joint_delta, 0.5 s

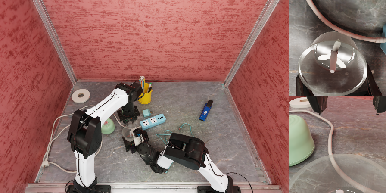R joints 66 132 51 70 32 9, 285 122 47, 82 55 -17, 55 -83 -2, 95. L joints -28 111 96 -77 2 -51, 315 130 131, -4 -1 -100, 38 -93 0, 30. Camera -127 56 885, 64 -1 -77, 0 -100 1

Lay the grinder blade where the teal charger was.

R493521503498490490494 L500500500500500500499
